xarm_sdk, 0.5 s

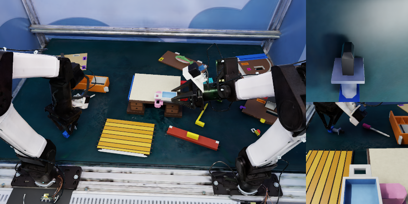R 240 -90 134, 4 97 -25, 100 -5 -2, 33. L 160 288 36, -21 11 -97, -44 -90 0, 37. Camera -296 -34 686, 67 3 -74, 4 -100 0
right.set_servo_cartesian([240.5, -89.7, 134.2, -175.2, -75.6, 82.5])
right.set_gripper_position(292)
left.set_servo_cartesian([159.9, 287.6, 36.3, -179.8, 13.8, -26.0])
left.set_gripper_position(325)

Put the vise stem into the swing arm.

right.set_servo_cartesian([240.4, -89.7, 134.3, -175.3, -75.6, 82.6])
right.set_gripper_position(0)
left.set_servo_cartesian([154.8, 291.7, 16.7, -180.2, 14.8, -25.7])
left.set_gripper_position(314)
